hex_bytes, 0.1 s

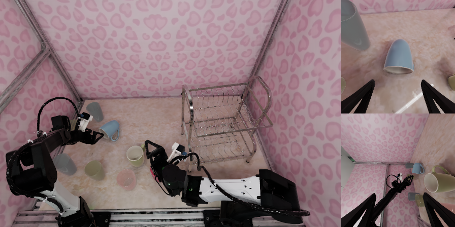R -94 626 339, -55 6 83, 7 100 -2, 94. L -424 784 527, 43 68 59, 89 -20 -42, 93. Camera 875, -2 76 64, 100 2 0

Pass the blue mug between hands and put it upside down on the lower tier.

7F880580F7F180A7FE0007D47FF7FC7F2816804002
